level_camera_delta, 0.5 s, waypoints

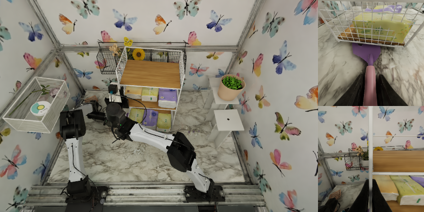R -185 508 512, 4 -13 99, 100 5 -3, 4. L -291 877 578, 88 47 9, 11 -1 -99, 34. Camera 889, 0 78 62, 100 -1 0

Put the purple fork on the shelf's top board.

R522476492504499512496 L500500500500501501466
